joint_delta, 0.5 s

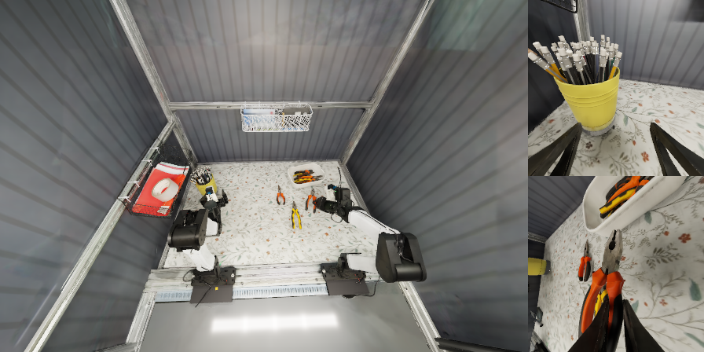R joints -1 74 34 -8 -23 25, 326 -237 97, 60 40 -69, -8 -83 -55, 16. L joints 1 99 19 70 -11 -3, 401 344 117, 96 21 -16, 22 -97 4, 89. Camera -119 76 884, 64 -2 -77, -4 -100 0

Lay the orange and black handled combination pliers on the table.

R441573466481336287484
